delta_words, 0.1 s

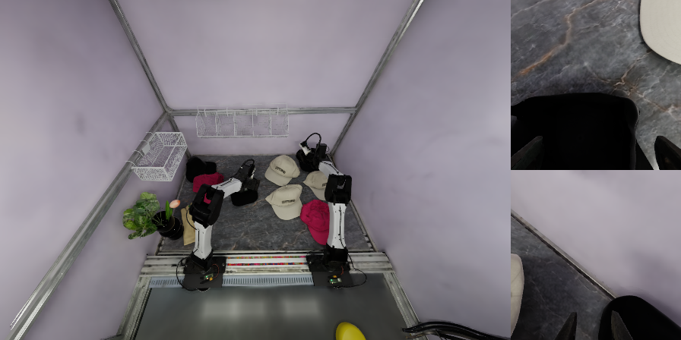R 325 763 788, -49 39 78, 77 -23 60, 32. L -31 824 566, 20 80 56, 94 1 -35, 91. Camera 872, 0 77 63, 100 0 0

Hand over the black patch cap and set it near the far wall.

R tipaway 0 open 1 L left 6 down 26 near 17 tipnear 5 ccw 1 tipleft 2
